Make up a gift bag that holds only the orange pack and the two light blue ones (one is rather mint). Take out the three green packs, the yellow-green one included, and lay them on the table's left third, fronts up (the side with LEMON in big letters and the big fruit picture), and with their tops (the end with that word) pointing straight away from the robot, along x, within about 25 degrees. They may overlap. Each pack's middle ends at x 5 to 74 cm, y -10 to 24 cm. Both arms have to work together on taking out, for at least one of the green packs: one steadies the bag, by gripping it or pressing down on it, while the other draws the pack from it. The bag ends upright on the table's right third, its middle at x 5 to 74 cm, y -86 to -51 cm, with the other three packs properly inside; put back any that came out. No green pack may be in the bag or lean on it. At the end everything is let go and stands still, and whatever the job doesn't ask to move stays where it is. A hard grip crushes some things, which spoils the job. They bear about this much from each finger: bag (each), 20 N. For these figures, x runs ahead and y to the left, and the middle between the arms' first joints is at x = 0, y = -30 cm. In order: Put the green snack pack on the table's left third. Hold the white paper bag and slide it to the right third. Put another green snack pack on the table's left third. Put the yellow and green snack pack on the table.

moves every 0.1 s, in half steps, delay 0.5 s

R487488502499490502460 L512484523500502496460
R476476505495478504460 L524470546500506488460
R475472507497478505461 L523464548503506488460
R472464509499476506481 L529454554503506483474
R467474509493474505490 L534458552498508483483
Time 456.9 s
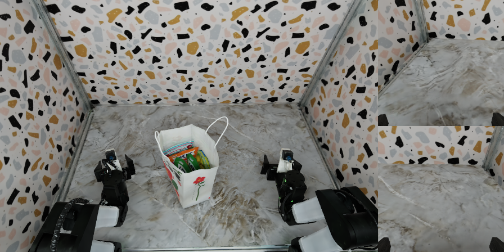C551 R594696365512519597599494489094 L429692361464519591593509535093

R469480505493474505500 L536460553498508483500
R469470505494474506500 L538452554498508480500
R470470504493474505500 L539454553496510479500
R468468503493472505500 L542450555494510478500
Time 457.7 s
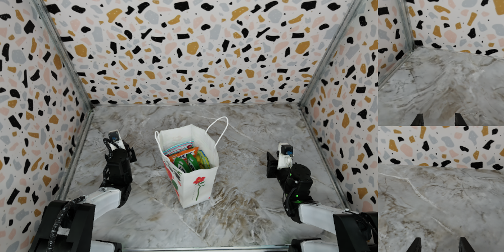C551 R586689366490523597599499511036 L436680376471522593595498530028

R477470496496480502500 L540474530486510480500
R475466495496478502500 L544466528484510479500
R473458494495476504500 L553448536485512478500
R479458497498480503500 L542456527490510481500
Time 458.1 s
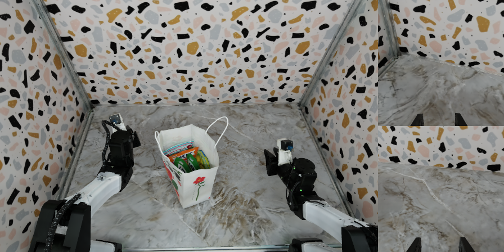C551 R582685367477526594597503523036 L442668385478524595596488525028

R478460494498480503500 L545464519488510481500
R477464491496478502500 L550468513483510481500
R474458492495476504500 L563452518483512478500
R479458492498480503500 L551456511488510481500
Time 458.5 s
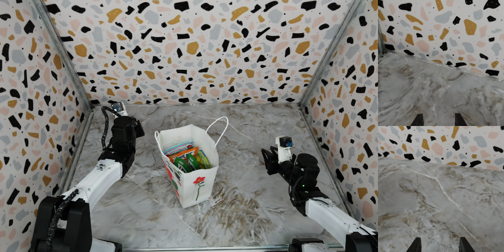C551 R579682366468529590595506532036 L448661391486531594596480521028

R477458491498478503500 L552462502488508481500
R478460487498476503500 L555470497483508481500
R475454488497474505500 L570458499482508480500
R478460490498480503500 L554464499487506483500
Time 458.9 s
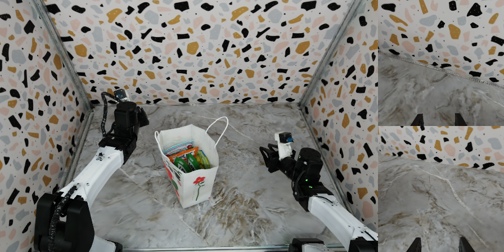C551 R576677366459531586591509541036 L456652394494536593595473517028

R478462487497478505500 L554468487486506485500
R476464486495478504500 L555476481481506485500
R474458485494474506500 L569464480481506482500
R479466488495480504500 L557470482486506485500
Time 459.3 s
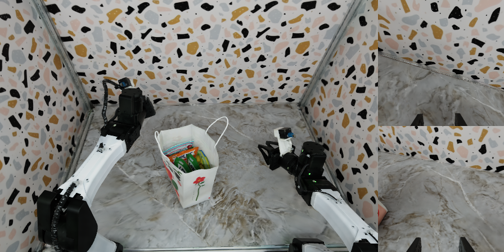C551 R572673365450531581586512549036 L464644395502540592593465514028

R479470488494478503500 L551476472483504486500
R477474484493476505500 L552482463480504486500
R474466485493474505500 L564472458480504484500
R481470485495480504500 L552480466485504487500
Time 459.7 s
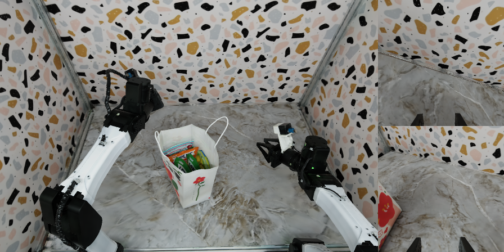C551 R569667364441531575581515557036 L474637394508545589590459512028

R480470484494478506500 L543484458482504487500
R478470483492476507500 L541490450478504490500
R473462482492474507500 L551482440478506487500
R480470484494478506500 L543488449481504489500
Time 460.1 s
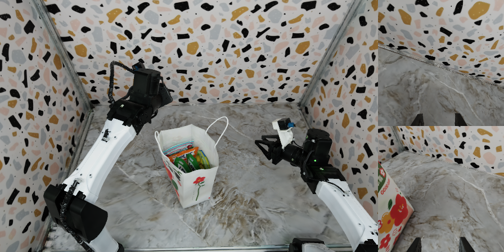C551 R566663363434532568575518564036 L483630390515549586587453511028

R478470478493478505500 L534498441478504490500
R476472477492476507500 L527506433474504492500
R472464477492472507500 L530504420473506491500
R477472480494478506500 L525502436479506492500
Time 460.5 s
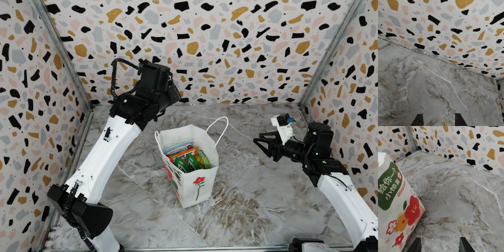C551 R563658362427532560568522570036 L491625383521553582585448512028

R475472476492476507500 L517506431476506493500
R472470472491474508500 L507508423474506492500
R467462474490470510500 L507504407473508491500
R473472475492476507500 L505498424479508492500
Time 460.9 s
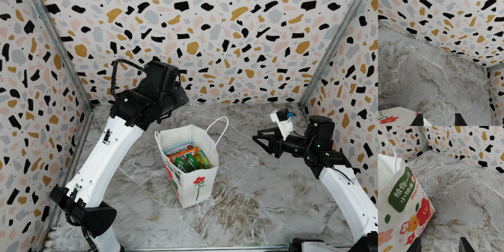C551 R560653361421532553561525575036 L497623373527559576582445513028

R470472471491474508500 L497490417482508492500
R470472469490474510500 L490484413482506492500
R467466469490472510500 L490488406479508492500
R473472471491476508500 L490488422483506493500
